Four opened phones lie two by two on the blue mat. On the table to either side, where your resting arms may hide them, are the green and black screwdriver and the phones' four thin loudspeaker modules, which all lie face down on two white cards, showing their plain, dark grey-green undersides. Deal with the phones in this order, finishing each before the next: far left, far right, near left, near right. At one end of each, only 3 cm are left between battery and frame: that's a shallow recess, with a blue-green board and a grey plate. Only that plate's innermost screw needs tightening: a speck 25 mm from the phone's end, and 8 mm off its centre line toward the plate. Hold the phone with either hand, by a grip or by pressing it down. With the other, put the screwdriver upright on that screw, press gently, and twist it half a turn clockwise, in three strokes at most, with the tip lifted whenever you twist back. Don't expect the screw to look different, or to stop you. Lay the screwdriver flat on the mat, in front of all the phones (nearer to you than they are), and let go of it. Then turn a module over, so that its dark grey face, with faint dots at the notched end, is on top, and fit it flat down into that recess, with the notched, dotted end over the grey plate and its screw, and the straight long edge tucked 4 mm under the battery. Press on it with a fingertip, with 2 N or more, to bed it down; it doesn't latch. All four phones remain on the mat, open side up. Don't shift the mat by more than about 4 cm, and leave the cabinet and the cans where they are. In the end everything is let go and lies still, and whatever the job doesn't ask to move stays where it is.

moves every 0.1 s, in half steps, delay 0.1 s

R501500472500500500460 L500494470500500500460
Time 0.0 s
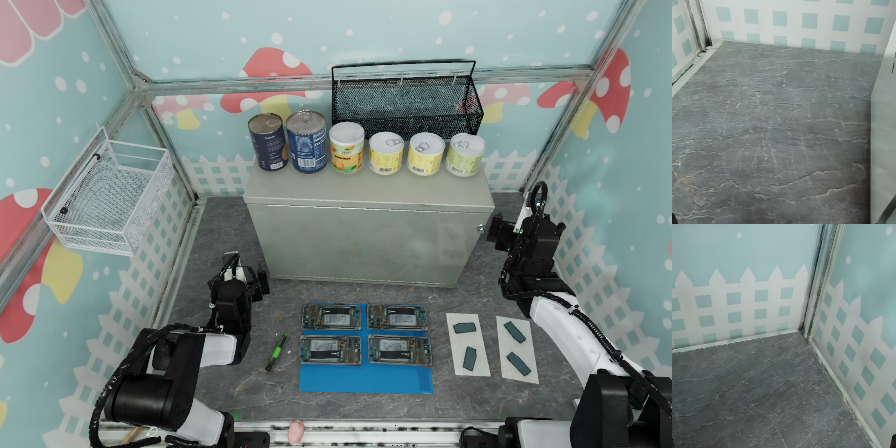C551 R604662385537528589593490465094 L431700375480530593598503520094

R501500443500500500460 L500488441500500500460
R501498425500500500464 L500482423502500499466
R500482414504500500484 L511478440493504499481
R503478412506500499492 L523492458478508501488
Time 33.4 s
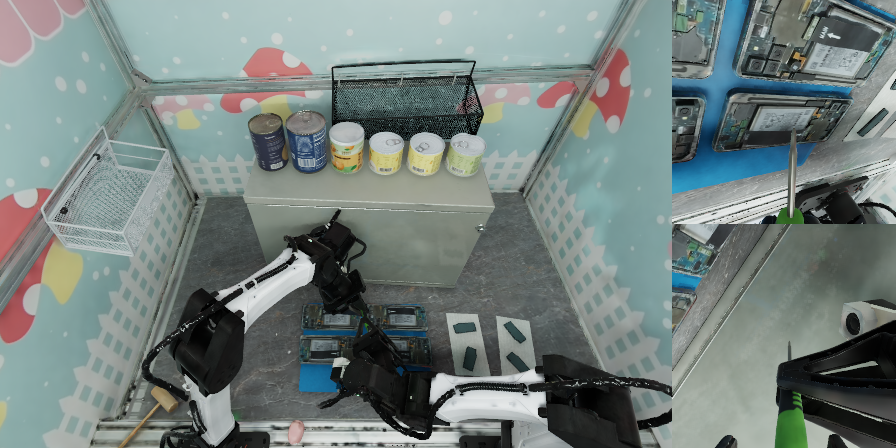C551 R513692334487534593443420521040 L511695341554583483582453532010

R486496507500496509500
R488494507500496509500
R488494507500496509500
R489494506500496509500
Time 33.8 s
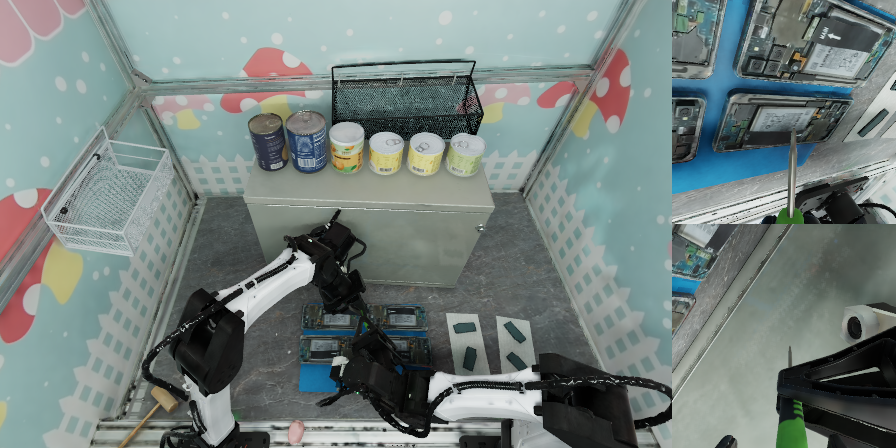C551 R512693335487534593444420521040 L511695341554583483582453532010

R491496505499496507500
R495498503
R496498502
hold
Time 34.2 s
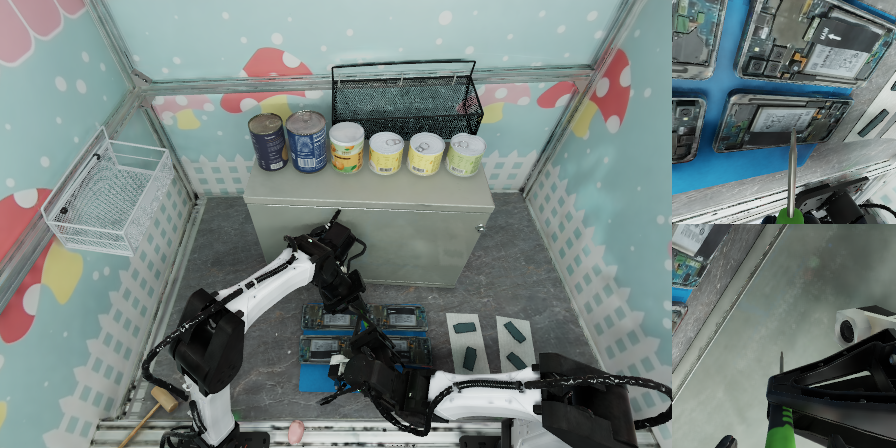C551 R511692336484534593446419520040 L511695341553583483583453532010

hold
hold
hold
R502498499500502500460
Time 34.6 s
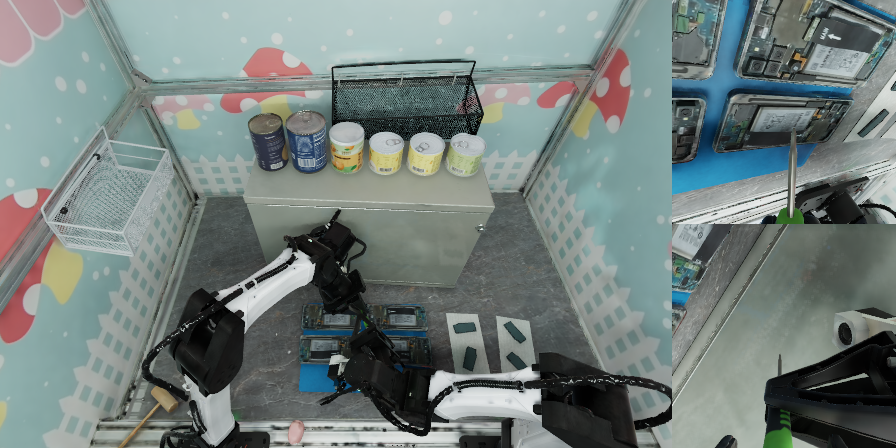C551 R511692336483534593446418520040 L511695341553583483583453532010

R502498499500500500460
R502498499500500500482
R500498500500500500488
R500498500500500500488
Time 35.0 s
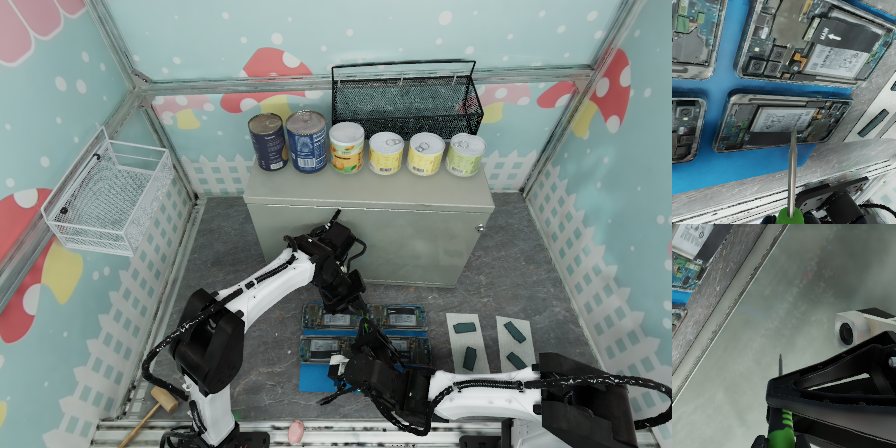C551 R511692336484534593446419520013 L511695341553583483583453532010

R500498500500500500488
L500500500500500500527
L500500500500500500527
L500500500500500500520
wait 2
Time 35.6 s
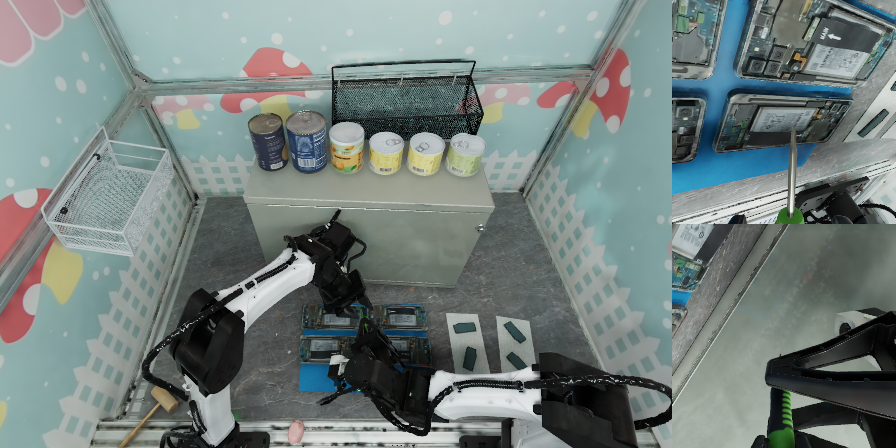C551 R511692336484534593446419520013 L511695341553583483583453532035

hold
L482476505
L465450512
L452428516
L457438513
R496498505485498497490 L460476505512508496464
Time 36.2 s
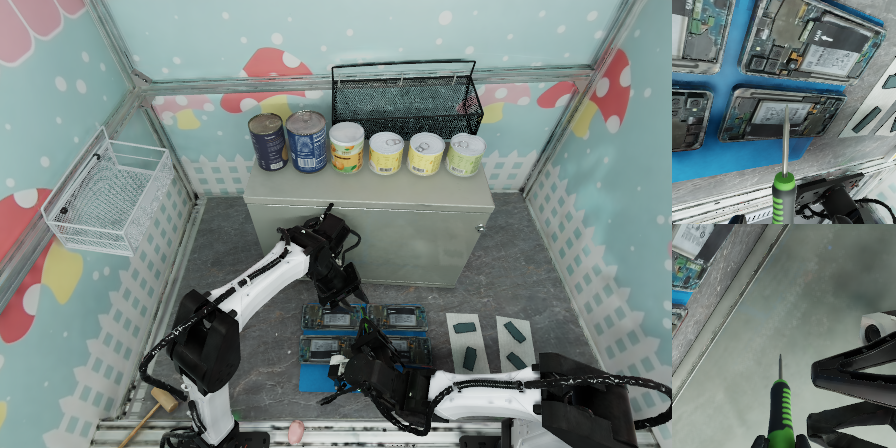C551 R511693336484534593446419520013 L507688344553583484582453532035

R492496511471494493490 L460514501522516495464
R487494514460492492490 L457536505530520493486
R486498512452490491490 L458540520540522490500
R487512505448488487490 L461536534548522488500
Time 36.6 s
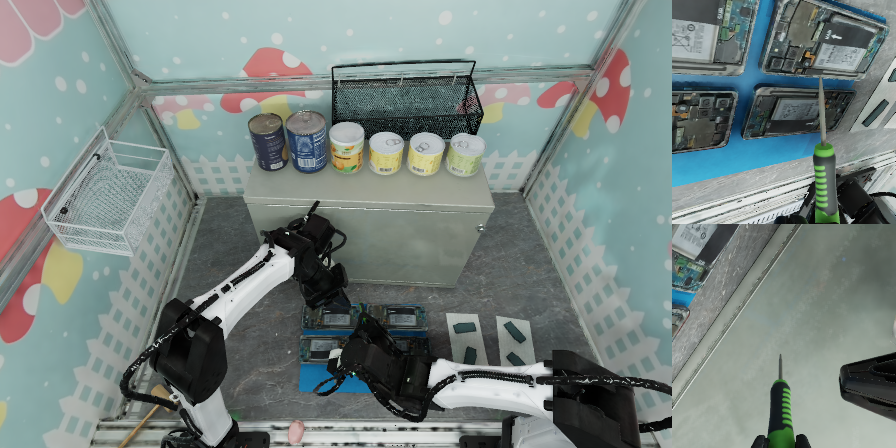C551 R510690339483545588443423529013 L501689342554583487583450524000

R491520500443486482490 L464534539553524488500
R489526497442486481490 L465532541555524489500
R490536494441484479490 L466532543555526489500
R491540491439484478490 L466532543557526488500
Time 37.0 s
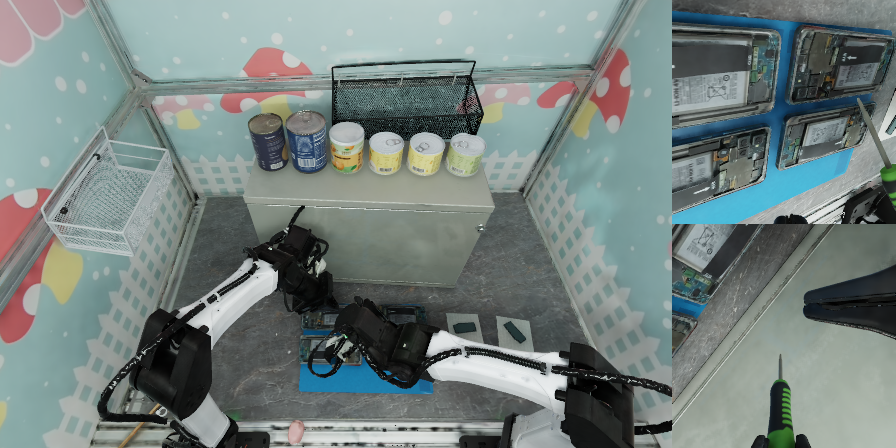C551 R507687342482564574439433543013 L494695344557582498582443506000

R494538489439484478490 L466530543557526488500
R493532490439484478490 L467528540557526488500
R493532488439482478490 L470524541558528485500
R496532484438482476490 L473522539557530484500
